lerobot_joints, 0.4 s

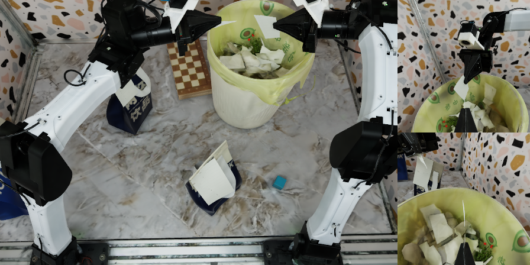R joints -10 121 132 -70 -68 -65, 476 -229 344, 35 88 -32, 94 -32 14, 0. L joints -28 118 109 12 52 10, 443 -79 393, 17 -99 4, -96 -17 -21, 0. Camera -21 -40 843, 42 0 -91, -2 -100 -1
{"right_j1.pos": -9.9, "right_j2.pos": 121.2, "right_j3.pos": 132.3, "right_j4.pos": -69.7, "right_j5.pos": -67.9, "right_j6.pos": -65.2, "right_grip.pos": 0, "left_j1.pos": -28.3, "left_j2.pos": 118.4, "left_j3.pos": 108.9, "left_j4.pos": 12.3, "left_j5.pos": 52.4, "left_j6.pos": 9.8, "left_grip.pos": 0}

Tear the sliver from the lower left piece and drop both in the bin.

{"right_j1.pos": -9.9, "right_j2.pos": 120.5, "right_j3.pos": 131.0, "right_j4.pos": -67.3, "right_j5.pos": -69.7, "right_j6.pos": -63.1, "right_grip.pos": 0, "left_j1.pos": -30.3, "left_j2.pos": 123.7, "left_j3.pos": 114.8, "left_j4.pos": 6.4, "left_j5.pos": 45.6, "left_j6.pos": 4.7, "left_grip.pos": 0}
